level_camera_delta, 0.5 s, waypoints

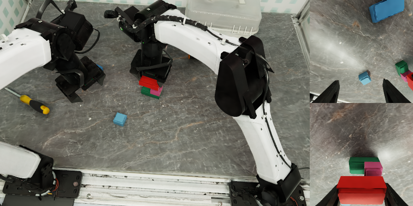R 6 626 444, -1 100 1, 94 1 -34, 63. L -169 596 385, 15 98 13, 73 -19 66, 67. Camera 700, 3 87 50, 100 -3 0

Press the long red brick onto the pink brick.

R505508501498500501460 L500500500500500500501
